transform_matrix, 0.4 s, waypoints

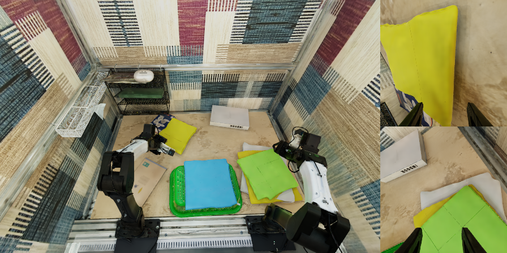R 304 -401 185, 69 0 -72, -37 -86 -35, 50. L 422 210 65, 47 -33 -82, -68 45 -57, 54. Camera -112 60 890, 63 -1 -77, -3 -100 -1
right matrix: 0.620 -0.375 0.689 0.304 -0.514 -0.858 -0.004 -0.401 0.593 -0.352 -0.724 0.185; gripper: 0.050
left matrix: -0.562 -0.681 0.469 0.422 -0.827 0.454 -0.331 0.210 0.013 -0.574 -0.819 0.065; gripper: 0.054

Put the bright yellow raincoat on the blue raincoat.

right matrix: 0.620 -0.376 0.689 0.303 -0.515 -0.857 -0.004 -0.400 0.592 -0.353 -0.725 0.186
left matrix: -0.551 -0.656 0.516 0.436 -0.834 0.429 -0.346 0.206 0.006 -0.621 -0.784 0.019; gripper: 0.055
